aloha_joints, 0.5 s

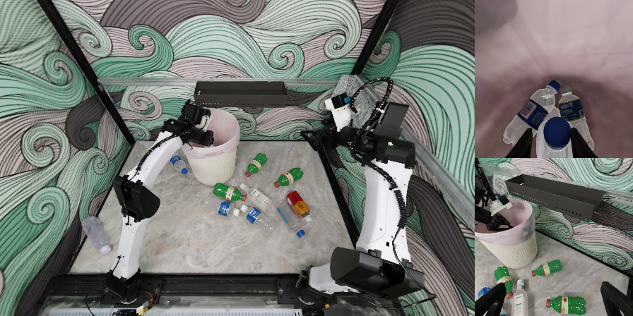R joints -20 88 106 -52 -50 -26, 392 -308 418, 77 53 -35, 57 -82 0, 94. L joints -22 136 145 -58 0 -3, 553 72 216, 61 -25 -75, -35 -94 3, 42. Camera -59 -63 801, 65 0 -76, 0 -100 0
[-0.378, 2.369, 2.525, -1.016, -0.006, -0.052, 0.44, -0.342, 1.530, 1.852, -0.908, -0.866, -0.454, 1.00]

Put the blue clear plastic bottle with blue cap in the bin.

[-0.385, 2.319, 2.541, -0.976, 0.007, 0.062, 0.45, -0.342, 1.530, 1.852, -0.908, -0.866, -0.454, 1.00]
